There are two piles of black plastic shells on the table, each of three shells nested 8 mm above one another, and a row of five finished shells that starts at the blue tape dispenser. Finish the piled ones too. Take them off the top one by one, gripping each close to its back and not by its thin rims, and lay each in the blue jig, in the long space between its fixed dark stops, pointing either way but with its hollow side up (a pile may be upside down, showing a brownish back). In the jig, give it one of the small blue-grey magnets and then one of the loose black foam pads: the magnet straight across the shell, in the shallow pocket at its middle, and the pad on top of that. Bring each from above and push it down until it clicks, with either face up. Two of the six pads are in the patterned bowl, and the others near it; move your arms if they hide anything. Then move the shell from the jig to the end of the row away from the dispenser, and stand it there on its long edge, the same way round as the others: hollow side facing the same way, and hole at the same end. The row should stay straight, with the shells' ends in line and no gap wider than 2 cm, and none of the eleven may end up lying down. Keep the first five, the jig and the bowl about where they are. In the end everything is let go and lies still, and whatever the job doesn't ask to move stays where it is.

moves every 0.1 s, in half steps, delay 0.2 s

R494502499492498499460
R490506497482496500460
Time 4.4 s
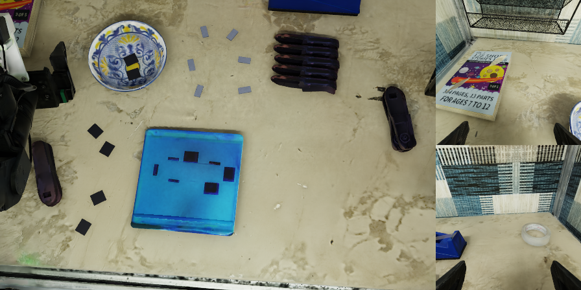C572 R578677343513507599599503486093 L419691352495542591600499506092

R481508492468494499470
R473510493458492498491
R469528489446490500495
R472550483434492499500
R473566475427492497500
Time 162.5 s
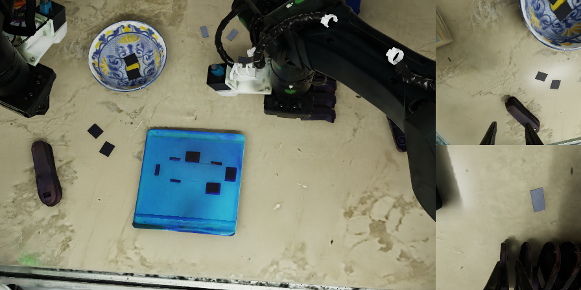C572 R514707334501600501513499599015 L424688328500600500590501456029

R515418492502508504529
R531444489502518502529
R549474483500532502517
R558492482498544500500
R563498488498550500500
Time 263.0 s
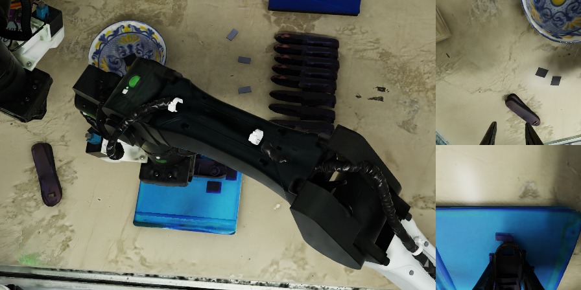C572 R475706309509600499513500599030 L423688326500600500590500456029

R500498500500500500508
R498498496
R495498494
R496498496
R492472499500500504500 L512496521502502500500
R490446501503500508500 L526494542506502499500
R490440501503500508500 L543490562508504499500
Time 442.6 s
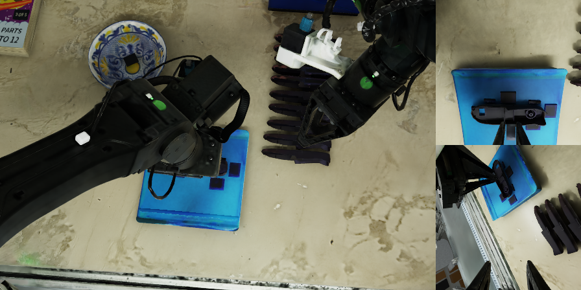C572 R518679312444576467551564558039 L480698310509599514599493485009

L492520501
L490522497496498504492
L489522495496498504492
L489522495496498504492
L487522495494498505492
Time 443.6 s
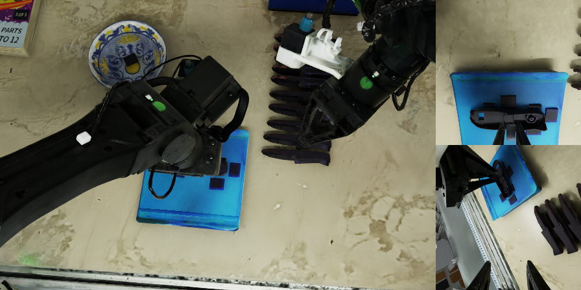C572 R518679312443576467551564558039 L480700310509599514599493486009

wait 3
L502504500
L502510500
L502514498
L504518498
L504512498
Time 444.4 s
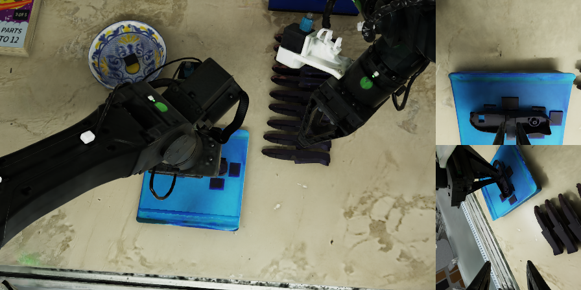C572 R518679312444576467551564558039 L480701310508599514599494486009

L504506500
L504502498500502500519
L504500498500502500519
L502500498500502500515
L504500498
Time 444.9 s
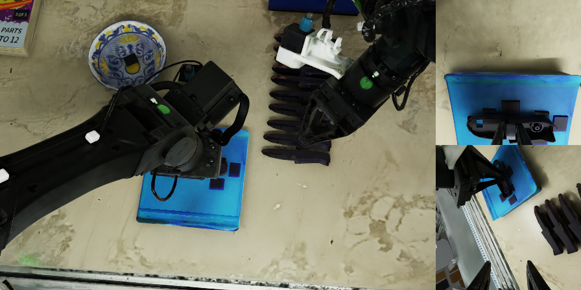C572 R518679312444576467551564558039 L480703310508599514599494486026

L504500498
hold
L504476504502500498500
L505452508504500496500
L505440508506500495500
L505434508505500493500
L500448498488502497500
L497466490470502501500
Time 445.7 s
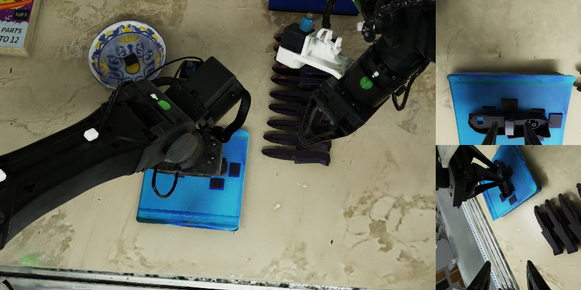C572 R518679312444576467551564558039 L480701311508599514599494486026

L499478490472502501474
L496496484476504502474
L494498477484506502491
L498492484490504499500
L503488492494504497500
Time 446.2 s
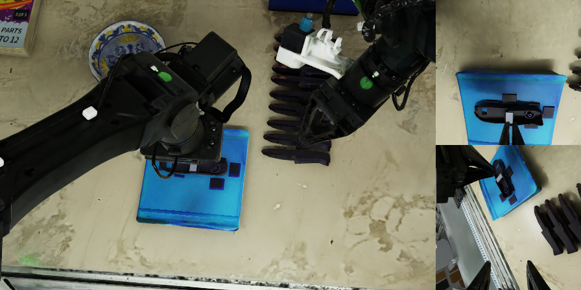C572 R518679312444576467551564558039 L480697312506600505599495488000

L506488495496504496500
L506500497
L504512498
L500520498
L500526498498500500500
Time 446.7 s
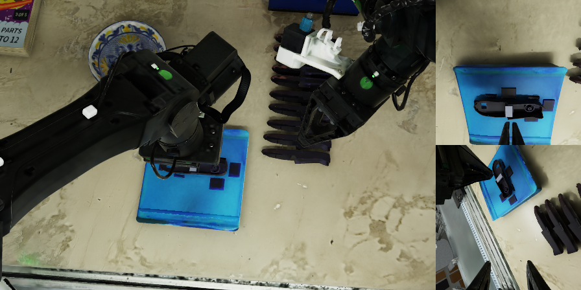C572 R518679312444576467551564558039 L480696310506600502599494486000

L498532496
L498532496
L495532494496500502500
L498528496
L498522496
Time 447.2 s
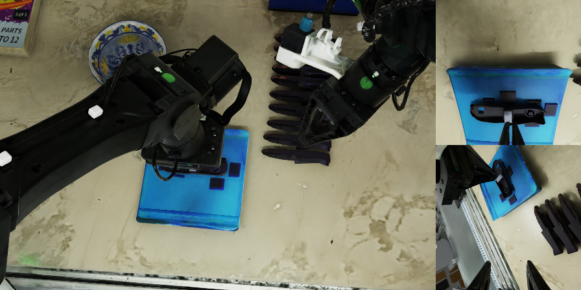C572 R518679312444576467551564558039 L480699310507600501599494486000

L496518496
L496512496
L496512496
L496512496
L496512496
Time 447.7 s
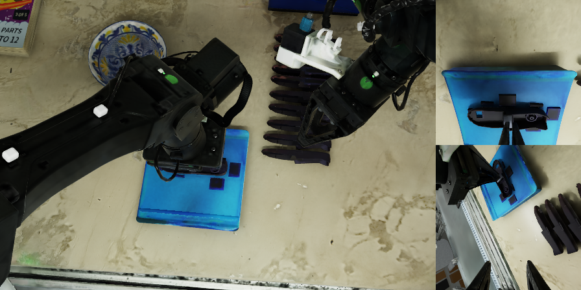C572 R518679312444576467551564558039 L480700310506600501599494486000

L496510496
L498506498
hold
hold
hold
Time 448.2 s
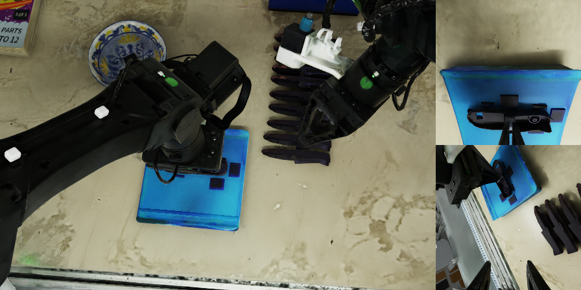C572 R518679312444576467551564558039 L480702309506600500599494486000

hold
L500506498
L500510498
L500512500
L502512500
L502514498500500502500
L500516496498500502500
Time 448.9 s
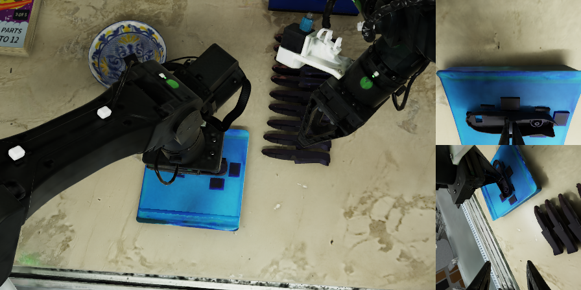C572 R518679312444576467551564558039 L480703309506600500599494486000

L497518494496500504500
L497520492
L495524490495500507500
L495530488493500507500
L495530488493500507500
L495528488493500507500
L495528488495500507500
L495528488495500507500
L495528488493500507500
L493528489493500507500
L495528488493500507500
L495528488495500507500
L495528488495500507500
L502498500500500500500
L511468511507500493500
L509460509507500493500
L507450509508498495500
L505436510506498495500
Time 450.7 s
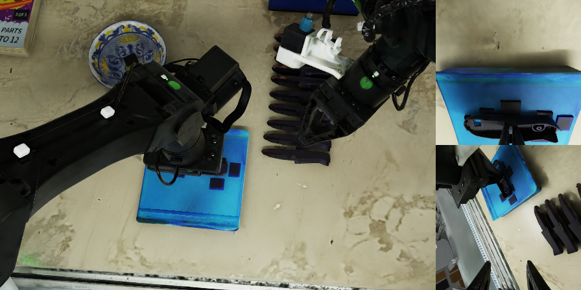C572 R518680312444576467551564558039 L480704309505600499599495486000

L505424510507498493500
L491426529506490495530
L474438543504482498530
L460446562502476502520
L455454569500472504500
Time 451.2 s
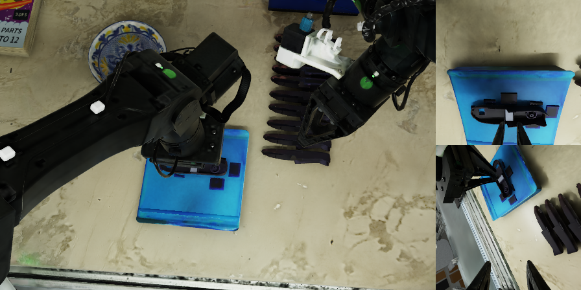C572 R518680312444576467551564558039 L479698312506600500599494488020

L455460569499472506500
L468474543497480506500
L464478542497480506500
L461478548497476506500
L455472569499470508500
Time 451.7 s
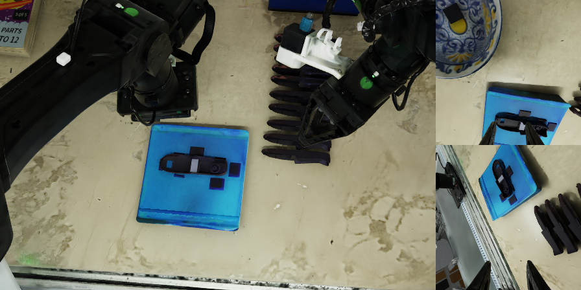C572 R518680312444576467551564558039 L472692325506600501600494504030

L463476554499476506500
L463480550499476508500
L461480548499474508500
L457478567499470508500
L459482554501474508500
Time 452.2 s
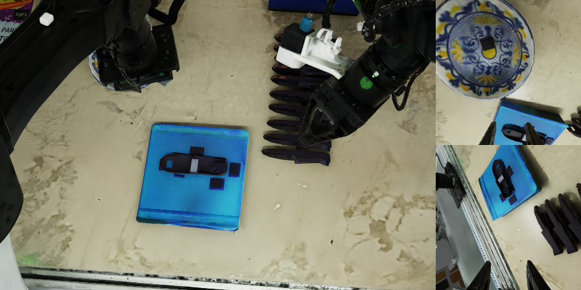C572 R518680312444576467551564558039 L465689337505600500598495519030

L460486546499476508500
L465490536497478508500
L470490541499478508500
L468492537499480508500
L471492529499482508500
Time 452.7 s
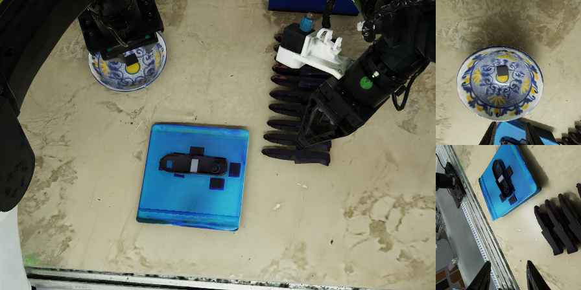C572 R518680312444576467551564558039 L459688348503600500594497533030

L476490523499484506500
L482490516501488506500
L485496508501490506500
L490502503501494506500
L492508503501494506500
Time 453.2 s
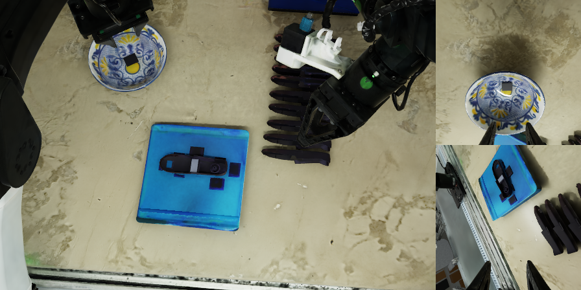C572 R518680312444576467551564558039 L455688354502600500591498541030

L492514503501496506500
L492516501501496506500
L494512501501496506500
L494506503500496504500
L494500505502496504500
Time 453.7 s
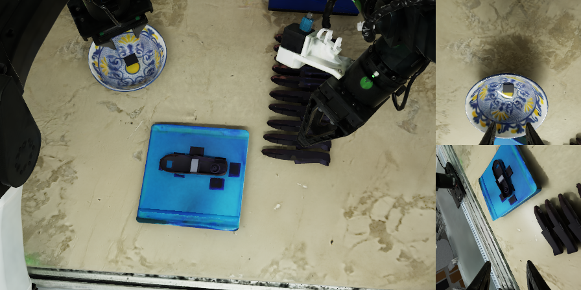C572 R518680312444576467551564558039 L455690354502600499591499542030

L494500505502496504500
L494500503500496504500
L494500501
L494500501
hold
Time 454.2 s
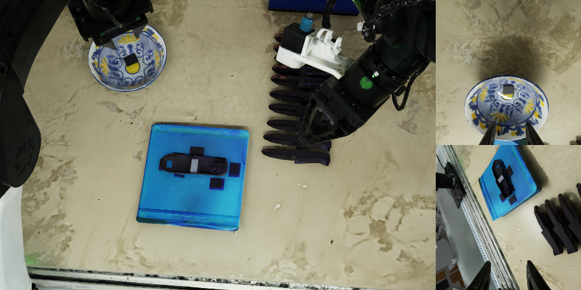C572 R518680312444576467551564558039 L455691355501600500590499543030

hold
hold
hold
L500496502
L502496502
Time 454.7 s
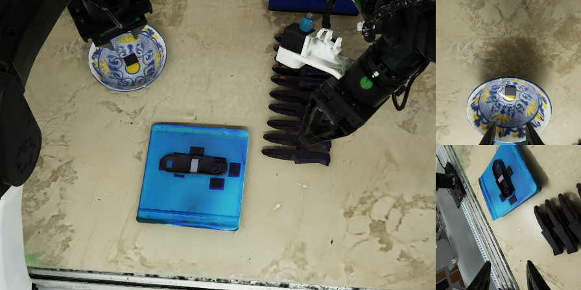C572 R518680312444576467551564558039 L454691354500600499590501544030

hold
hold
hold
L502528500
L502552502
L502556500
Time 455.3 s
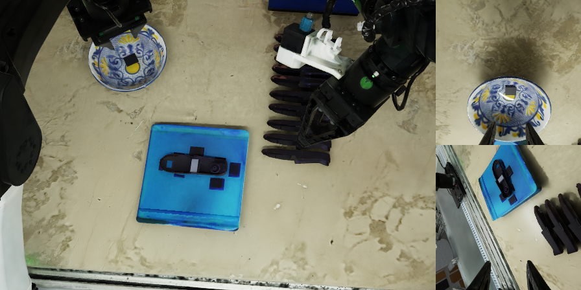C572 R518680312444576467551564558039 L454691355500600500590500544030

L502556504
L503550508
L503550508
L503548506
L503540506
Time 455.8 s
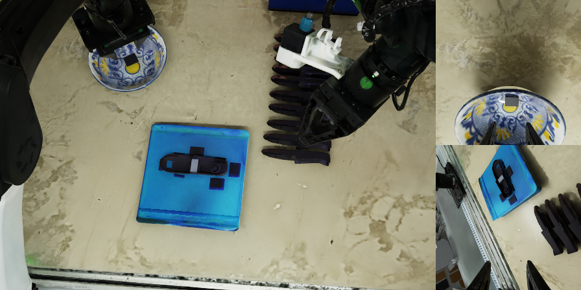C572 R518680312444576467551564558039 L454699354499600499590501544030

L502534504
L500530502
L500530500
L500530498
L500532498
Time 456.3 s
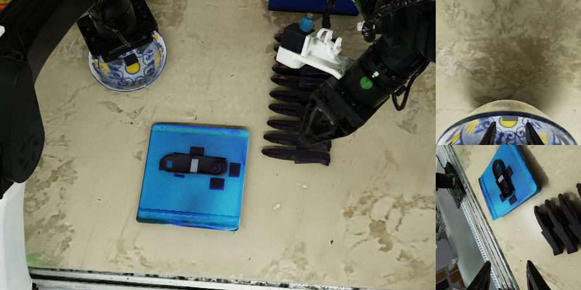C572 R518680312444576467551564558039 L454705355500600500590500544030

L500526498
L500520498
L500514496
L500512496
L499512494
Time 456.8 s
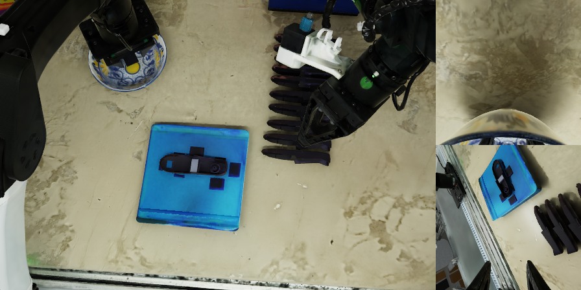C572 R518680312444576467551564558039 L454707355500600500590500544030

L499512494
L499510494
L500506500
hold
hold
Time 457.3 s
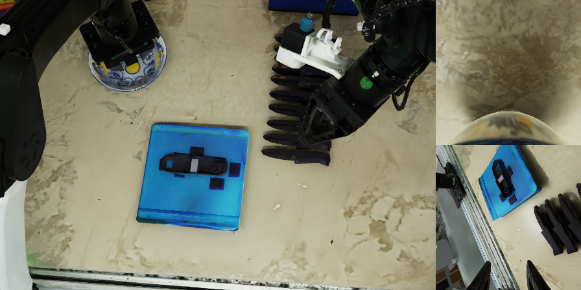C572 R518680312444576467551564558039 L454708354500600499590501544030

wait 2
L500502500502500500470
L500502498500500500470
L500502498500500500483
L500502496500500500483
L500504496500500500483
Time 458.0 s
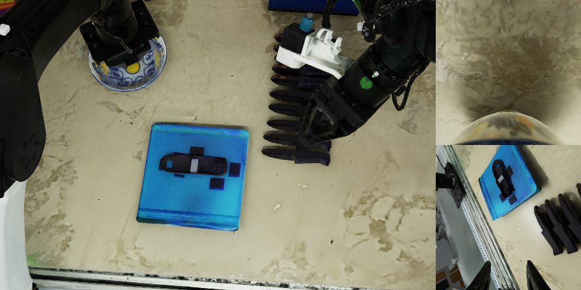C572 R518680312444576467551564558039 L454708355500600500590500544018

L500458500502500500490
L502414504504500500490
L502372504
L502338500506500499490
L513368467502510500490
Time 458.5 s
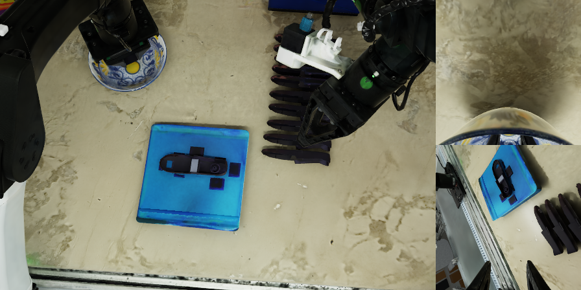C572 R518680312444576467551564558039 L454705355500600501590500544018

L521408431498518500490
L530444404494526501490
L544464399496534498490
L551468406500536496490
L538466440505528493490
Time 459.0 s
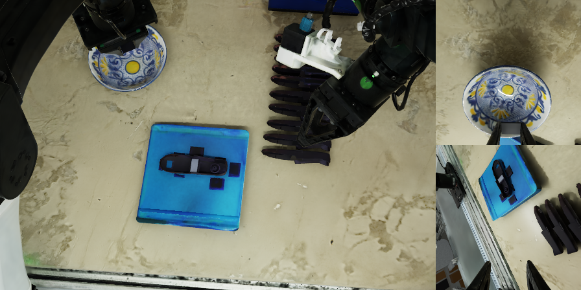C572 R518680312444576467551564558039 L457691349500600500592500539018

L541468448507526491490
L544472443509528489490
L551480426505532489490
L546474443507528489490
L549474447509528489490
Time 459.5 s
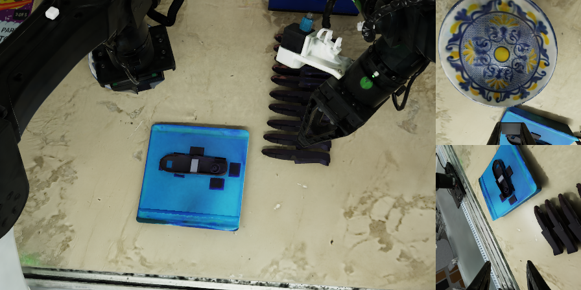C572 R518680312444576467551564558039 L464693332498600497598502520018

L547478445509528487490
L549484429507532489490
L545478445507526489490
L545478453507526487490
L540480460507522487490
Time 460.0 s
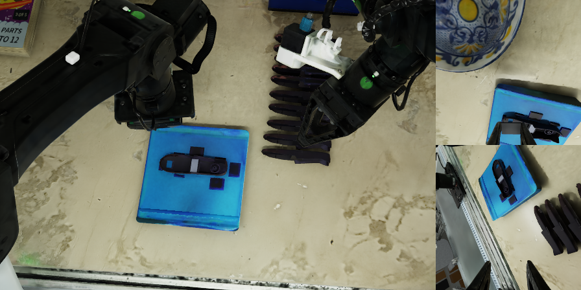C572 R518680312444576467551564558039 L471695319500600497600500503018

L536482456505522487490
L536480456505520489490
L533476465505518489490
L527476471505514489490
L522474478505512489490
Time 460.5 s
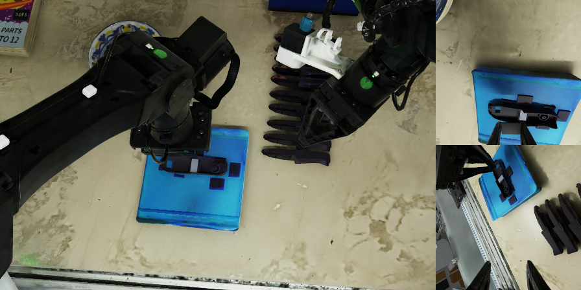C572 R518680312444576467551564558039 L476697313501600498600499493018

L518478484505510489490
L517482490503508490490
L516488494503506492490
L516490494503506492490
L514490495503506492490
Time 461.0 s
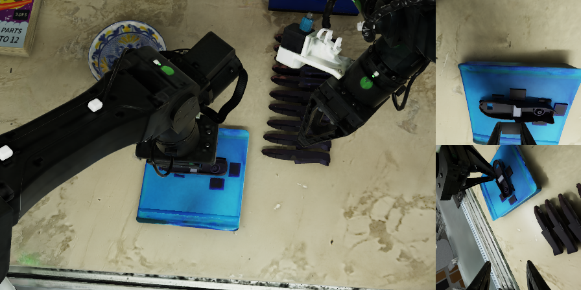C572 R518680312444576467551564558039 L477698310502600498599497489018

L513486493501506494490
L514482495501506494490
L514480495501506494490
L513480493501506494490
L513480493501506494490
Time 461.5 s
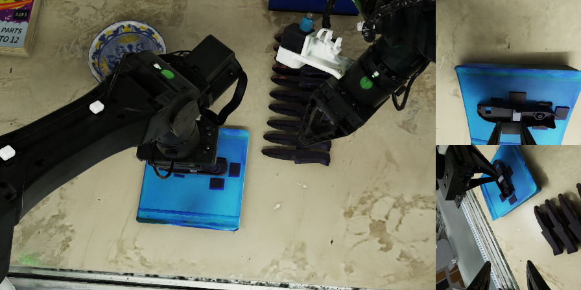C572 R518680312444576467551564558039 L478700310503600499599497489018

L512480495501504494490
L508480497501502494490
L504482500
L502486502
L500492502
hold
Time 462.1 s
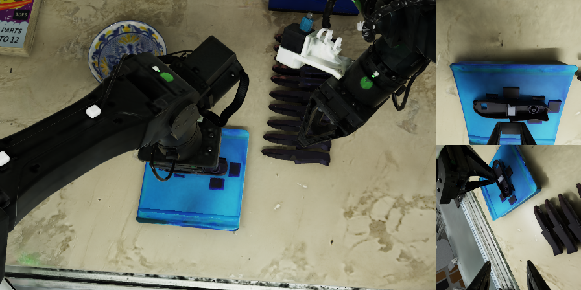C572 R518680312444576467551564558039 L479698309506600500599494487018

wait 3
L500508502
L500514502
L502516502
L502520502502502500490
L500524500
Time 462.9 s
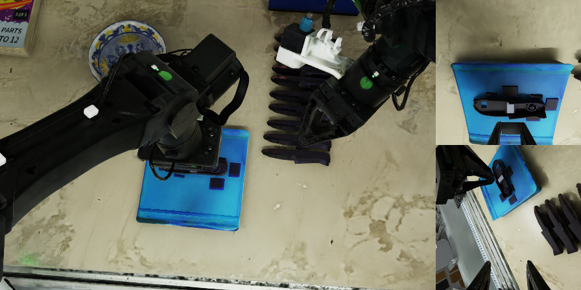C572 R518680312444576467551564558039 L479697309506600500599494486018

L498524498
L495522494
L495520494
L495518494
L493520495
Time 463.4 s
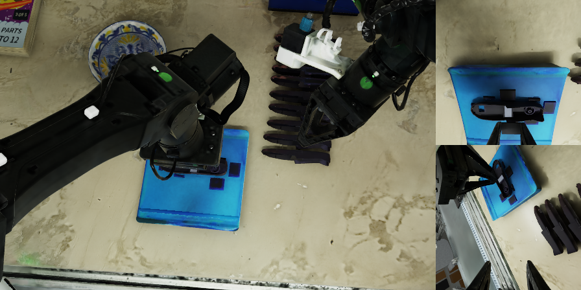C572 R518680312444576467551564558039 L480698310508600501599493486018

L493520493
L495516494
L498510498
L500506500
L500506500
